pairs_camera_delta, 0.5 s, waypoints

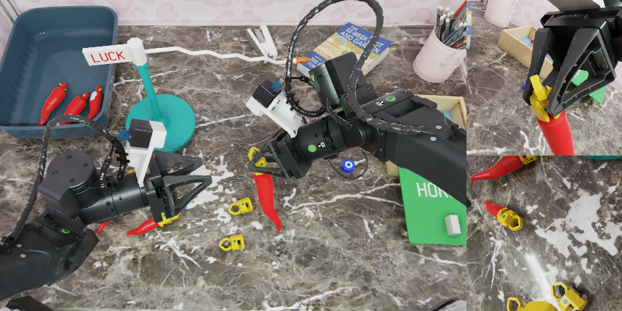R 44 9 630, -76 29 58, 43 -45 78, 27. L -55 27 594, 93 -27 26, 37 53 -76, 48. Camera 716, 0 -46 -89

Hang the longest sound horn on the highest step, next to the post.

R: position x=-24 y=-29 z=-41 rotation rx=+11.0 ry=-14.4 rz=+1.1 grip=-27 | L: position x=+5 y=+0 z=-3 rotation rx=+2.5 ry=+2.0 rz=-2.3 grip=+1
